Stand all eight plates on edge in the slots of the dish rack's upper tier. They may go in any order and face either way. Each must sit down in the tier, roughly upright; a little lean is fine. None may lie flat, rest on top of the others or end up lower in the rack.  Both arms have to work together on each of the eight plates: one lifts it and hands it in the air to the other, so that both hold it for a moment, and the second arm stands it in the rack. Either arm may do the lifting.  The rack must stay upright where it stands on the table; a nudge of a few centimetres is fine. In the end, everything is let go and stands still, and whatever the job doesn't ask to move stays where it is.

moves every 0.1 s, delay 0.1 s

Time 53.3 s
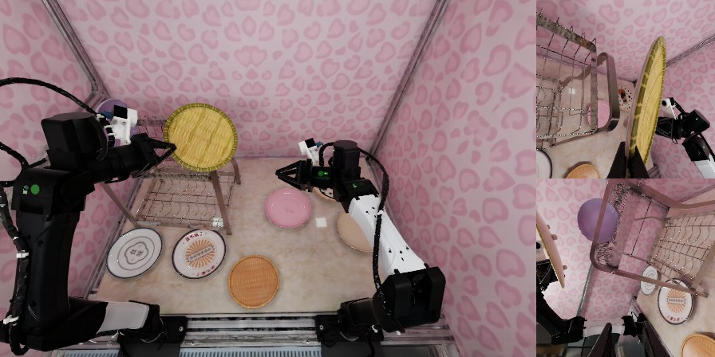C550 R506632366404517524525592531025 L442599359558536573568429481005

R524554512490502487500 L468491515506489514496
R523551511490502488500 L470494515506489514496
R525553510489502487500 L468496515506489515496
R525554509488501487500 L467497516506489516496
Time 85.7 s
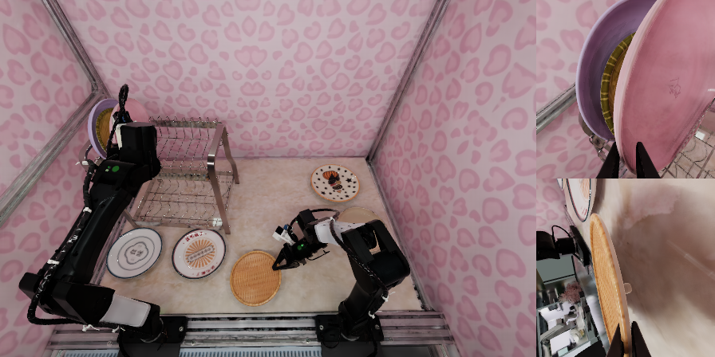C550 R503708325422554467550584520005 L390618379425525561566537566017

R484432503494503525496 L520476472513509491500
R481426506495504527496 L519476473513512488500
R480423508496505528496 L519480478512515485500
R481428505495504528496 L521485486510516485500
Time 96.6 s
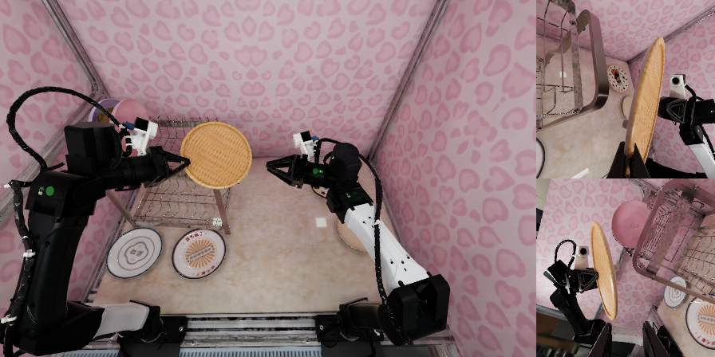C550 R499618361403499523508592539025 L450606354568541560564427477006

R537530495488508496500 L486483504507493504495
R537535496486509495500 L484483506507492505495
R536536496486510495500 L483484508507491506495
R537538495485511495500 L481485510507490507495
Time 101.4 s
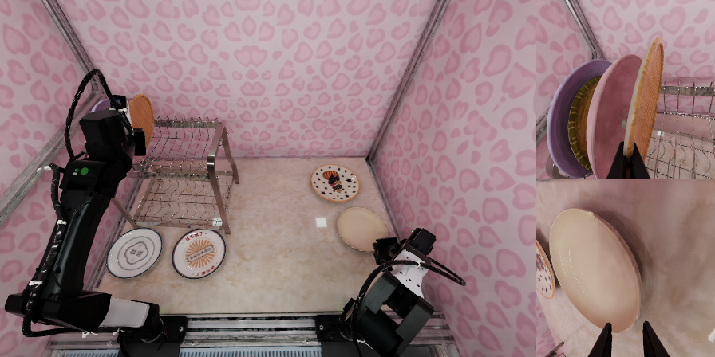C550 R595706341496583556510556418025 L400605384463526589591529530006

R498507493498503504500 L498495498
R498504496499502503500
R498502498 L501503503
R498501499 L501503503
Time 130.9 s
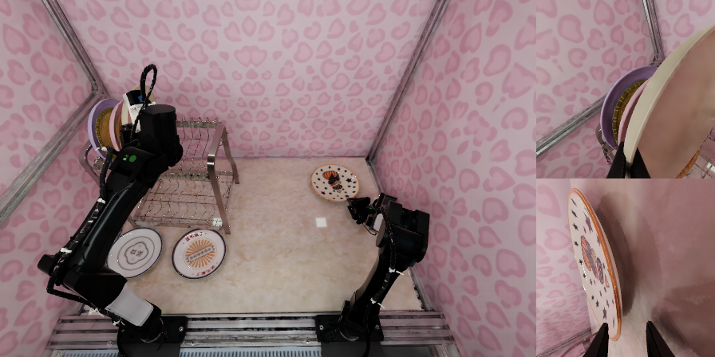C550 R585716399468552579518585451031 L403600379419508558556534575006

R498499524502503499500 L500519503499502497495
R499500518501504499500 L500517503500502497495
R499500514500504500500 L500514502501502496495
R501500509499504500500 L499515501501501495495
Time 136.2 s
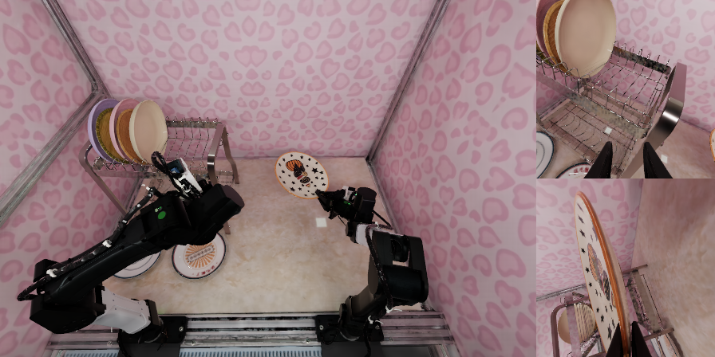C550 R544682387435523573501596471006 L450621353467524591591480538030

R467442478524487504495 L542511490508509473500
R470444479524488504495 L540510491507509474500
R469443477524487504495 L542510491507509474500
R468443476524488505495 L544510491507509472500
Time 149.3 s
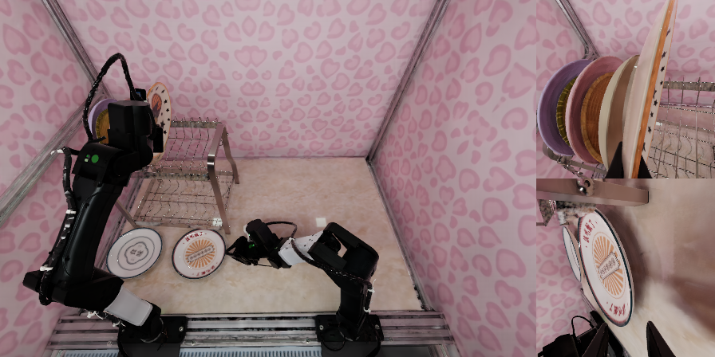C550 R463711339420558513557581489031 L413603383461535585591531529007

L500479495509502496494
L500479495509502495494
L500480495509502496494
L500483497507501496494
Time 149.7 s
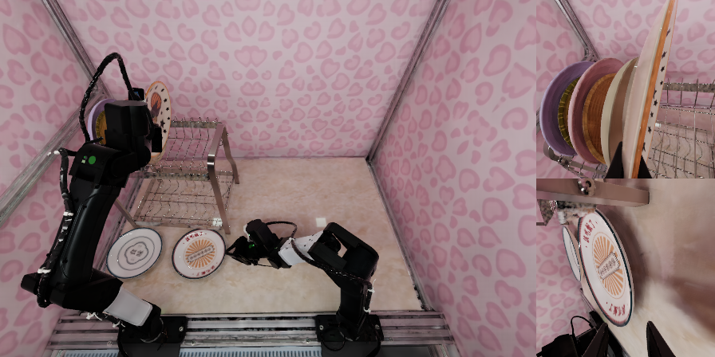C550 R463711339420558513558581490031 L413602382462534586591530528007

L501489500505501497493
L501497502
L502500503
L501501502
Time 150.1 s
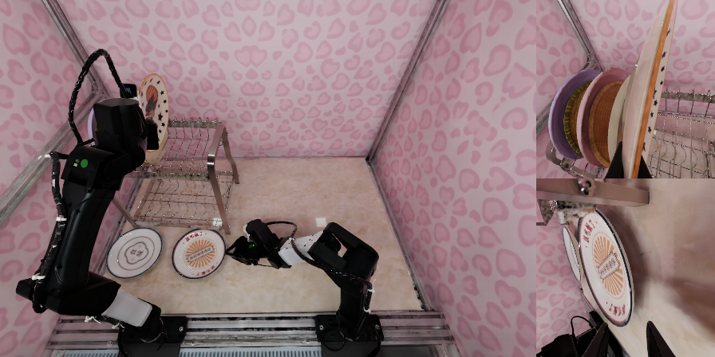C550 R463711339420558513558581490031 L413598381464529589592525529007

L501502502
L501502501
L500502501
L500502501
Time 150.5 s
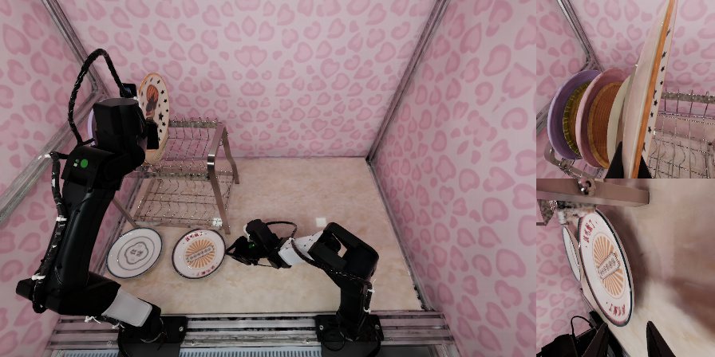C550 R463711339420558513558581490031 L413597381465529589593525529007

L500502501
L500502501
L500502501
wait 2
R498502500 L500502502
R496505500 L499502503501500500494
R491510502501500502500 L498505505501501498493
R486513502501500503500 L497507506502501497494
R480511502502500503500 L497508503502501497494
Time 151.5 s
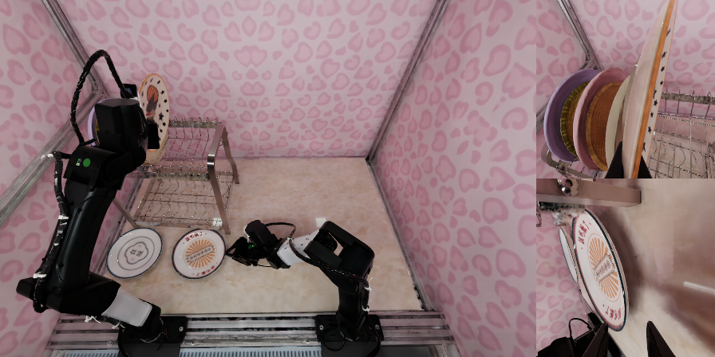C550 R463714339420559513558581488031 L412599383464530589593524529007

R476506503502500503500 L498506499503501497493
R475500504503500503500 L498503495503501497493
R477498505503500503500 L498502494504501496493
R484499503 L496502494503501495493
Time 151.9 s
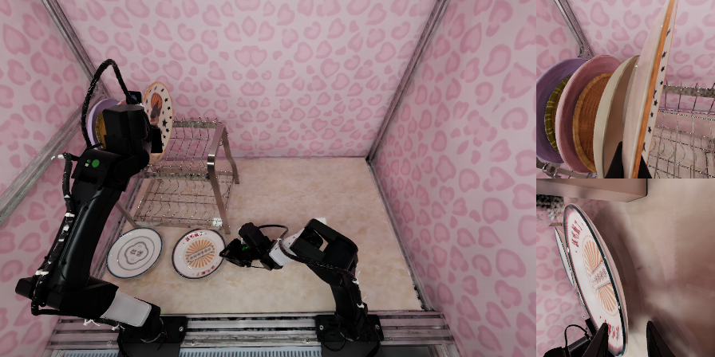C550 R457718340420558512557581489031 L412605385465533588593524528007

R490501501 L496505495503501495493
R495501499 L498502496502501496494
R496500499 L499502496502501496494
R497499498 L499500496502501496494
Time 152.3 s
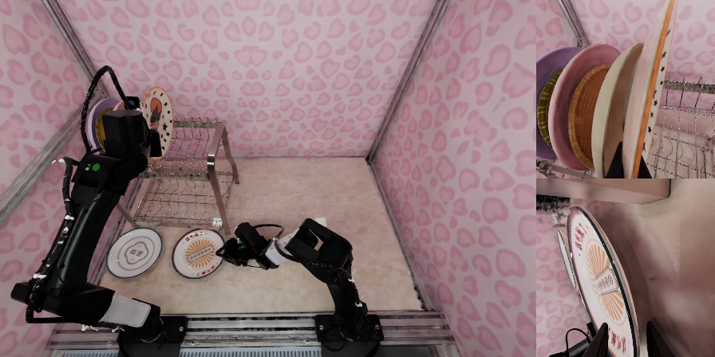C550 R453718341419557513556582489031 L410609384466534588594520528007

R497499499 L498502495502500495494
R497499498 L497503495501500495493
R497499498 L497504495501500495494
R497500498 L498505496500501496494
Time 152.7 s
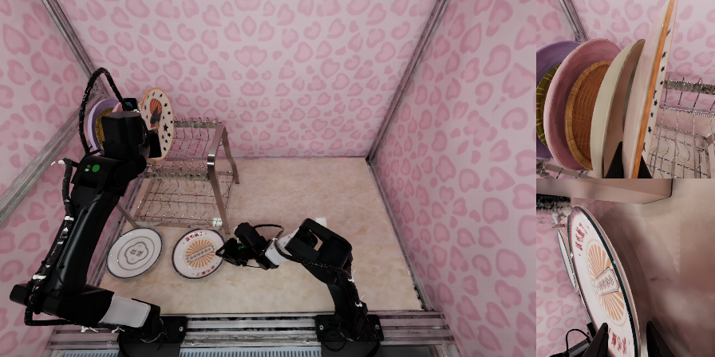C550 R453718341419557514556582490031 L410610384467535588594516529007

R499500499500500500468 L499505496
R500500500500500500468 L501504496
R500500501500500500488 L501504497
L501504497
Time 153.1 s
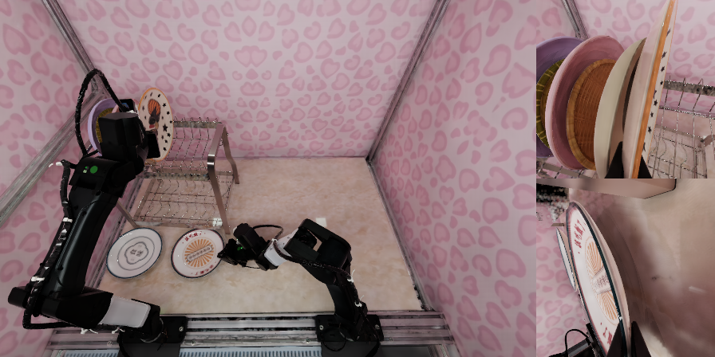C550 R453718341419557514556582490005 L409611384468535588595513529007

L502504497
L502504497
L502503497
L501503498
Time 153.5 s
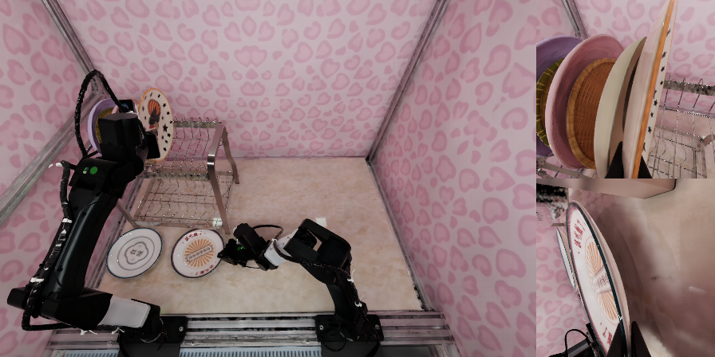C550 R453718341419557514556582490005 L409611384468535588595513529007

L501502498
L501502498
L501502499
L500502499
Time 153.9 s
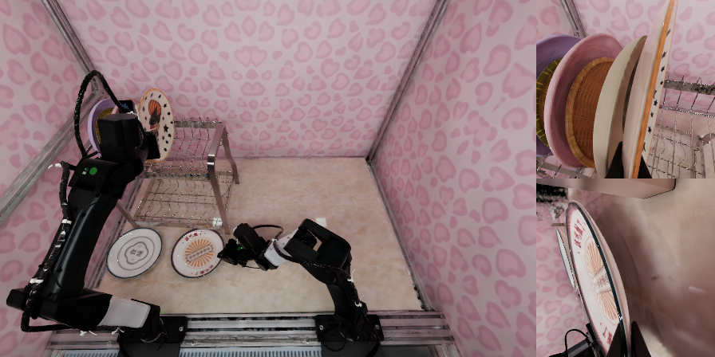C550 R453718341419557514556582490005 L409611384469536588595513528007

L500502499
L500502499
L500502499
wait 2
R499495498499500500496 L500501499499500500514
R499491496497500500496 L500501499499500500509
R500480492495500501496 L501500496499500500507
R500470487494500502496 L501502493
R500456483497500503496 L505500484497499501500
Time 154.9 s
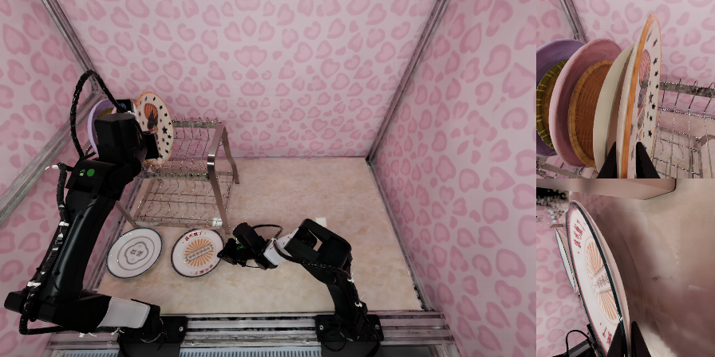C550 R453718341420558513557581487005 L409609383470534589595511528016

R498445481501499504496 L507499476496499501500
R497449484503499505496 L507500475495499502500
R504447488507497507496 L505500468495498502500
R513448490509495507496 L504502463493497502500
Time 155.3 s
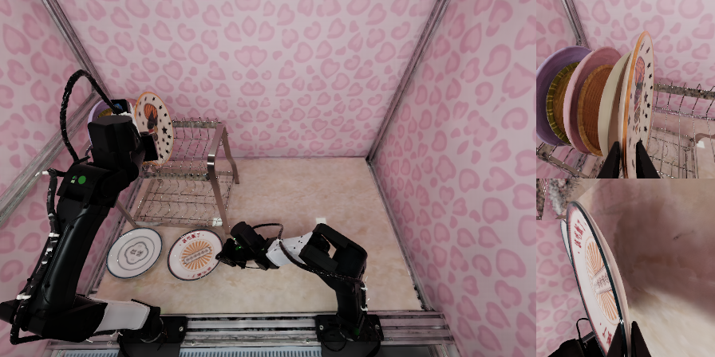C550 R453707335420559511557581486005 L412604377471531591596509527016

R518461489508495504496 L504506467492498502500
R529473487508492501496 L506513472492498500500
R537483486507489500496 L509522477492498498500
R546486487507487499496 L515529480491499496500
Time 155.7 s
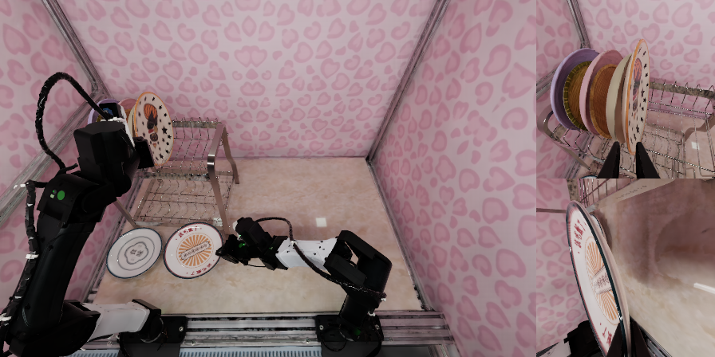C550 R457695333417554513554584495005 L415600366473529592596505526016

R535487488506488501496 L512531487491499498500
R533484487507488502496 L515537490491499495514
R535484487508487503496 L521542492492500493514
R542484487508486503496 L528546491493501490508
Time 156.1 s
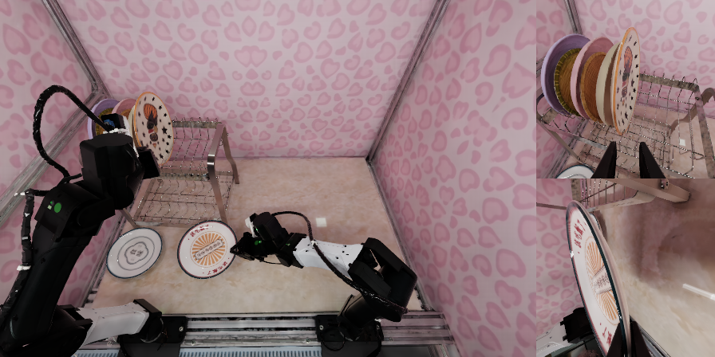C550 R470692334417555511555583503005 L421604361478532592597497524026

R534485489507488503496 L522538494494500492500
R532486491507489503496 L521534494496499490500
R534488492507489503496 L523534493498499489500
R540487493507488504496 L528539491498500488500
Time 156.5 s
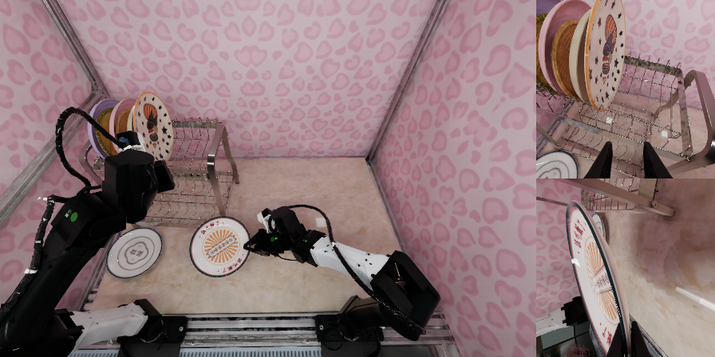C550 R481687336416553511554583512005 L429613358486536592597486520030

R532489493506490504496 L521532494498499491500
R529488494507490504496 L520531494498499490500
R529488495507490504496 L522533493498499489500
R534486499507490505496 L526539489498500488500
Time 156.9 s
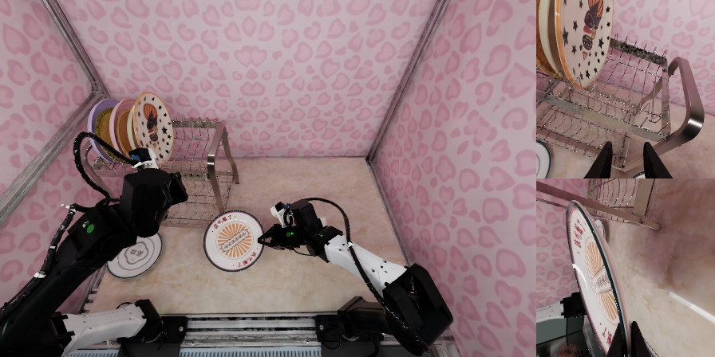C550 R491684339415551513553583519005 L436620355493536593595474517030

R527485499506492505496 L520532493498499491500
R521481502507491506496 L520532493498499491500
R519476506508490507496 L521533492499499490500
R523474512508491508496 L526539489499500489500
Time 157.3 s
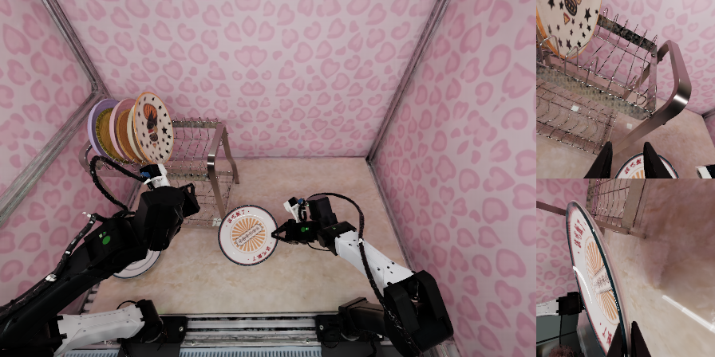C550 R502684344416551516554581523005 L444628351502536593591460514030

R518480508506492507496 L519533492499499492500
R515484507504492507496 L519531493499499491500
R514484509503492507496 L520532492499499490500
R517480516503493508496 L525537489499500489500
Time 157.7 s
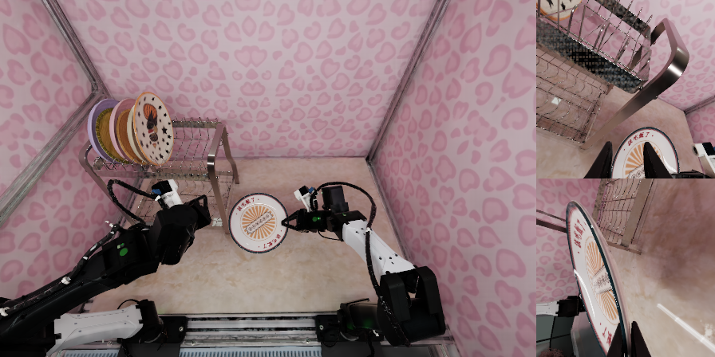C550 R511678353414548520552580530005 L453637347511534593584446510030

R513481512503494507496 L519532492499499492500
R509482508503493507496 L520532493499499491500
R506483506501493507496 L521533493500500489500
R507483511500493508496 L526539490500501488500
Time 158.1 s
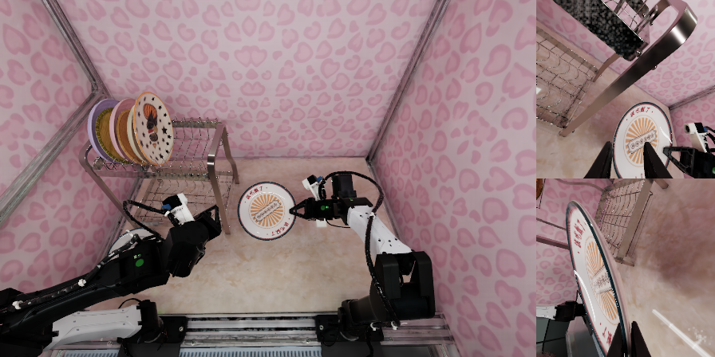C550 R518675363414547522552578535005 L461645344518531593575434508030

R506485506499495508496 L529541490500501487500
R501488498499495508496 L531538491500501486500
R496489489498494508496 L531537493500501486500
R494489488497494508496 L528535494499501487500
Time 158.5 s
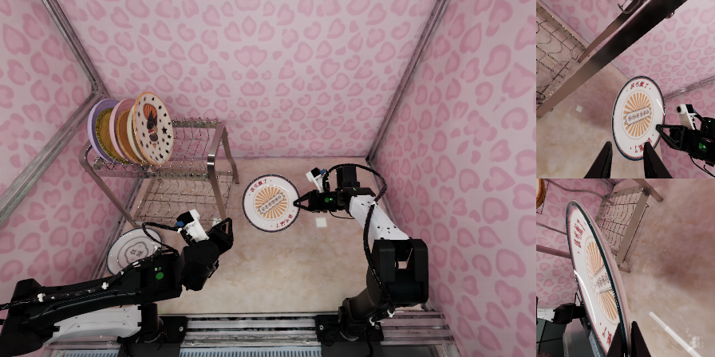C550 R521674368414546523552578536005 L470656340527527592563423504030

R493489488497494508496 L525530496499501488500
R493490488497495508496 L521526498499501490500
R493490488497495508496 L518524498499501493500
R493490488497495508496 L515523497499501495500
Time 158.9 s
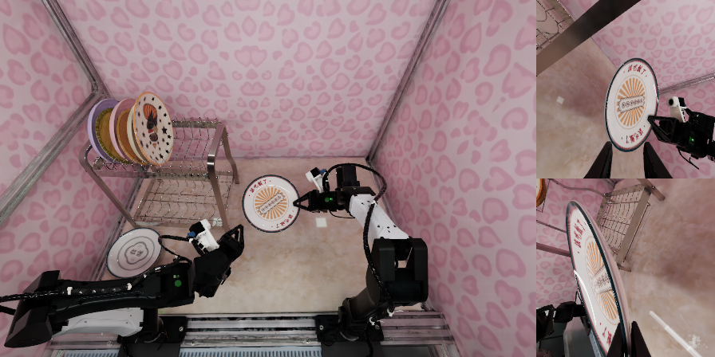C550 R521673368414546522551578537005 L478662339532522592550414503030

R494491489498495507496 L511521497
R495492492499496506496 L509522497499501501500
R496493495499497504496 L508523498498501502500
R498495497500499503496 L508525498498502503500
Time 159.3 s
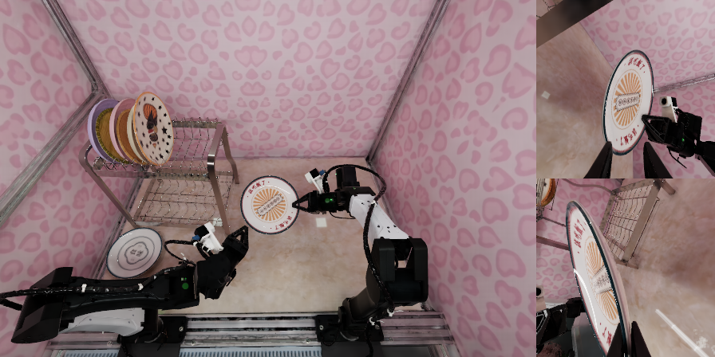C550 R520672366411542518546581537005 L481663338535518592541409502030

R499497499 L508526498498502504500
L509526497498502504500
L508526497498502505500
L506524497497502507500
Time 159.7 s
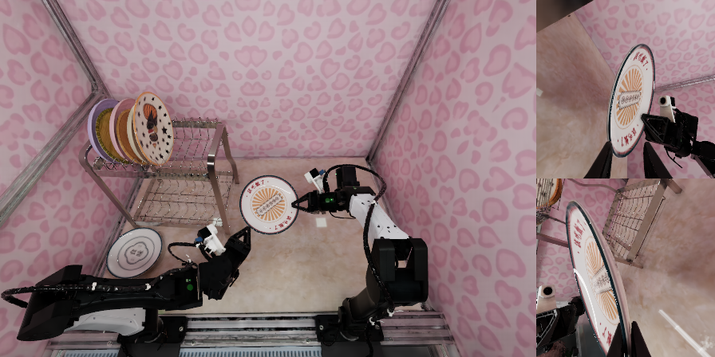C550 R520671365410540517543582537005 L483665339536516592537407501030

L503523497497502508500
L503522497497502508500
L502522497498502509500
L502522497498502509500
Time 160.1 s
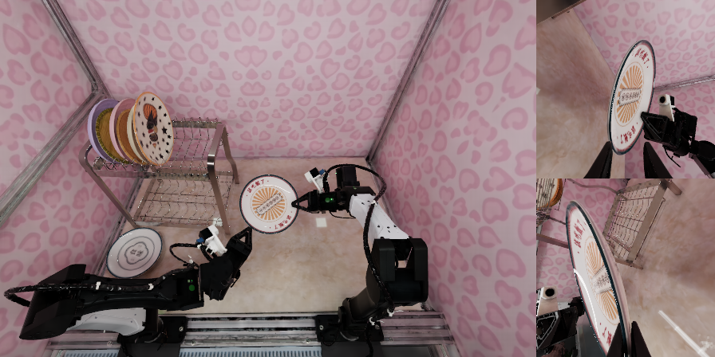C550 R520670366410540518543582537005 L484665339537515592535406501030

L502523497498502510500
L502521497498502509500
L501515498498501508500
L499509499499501505500
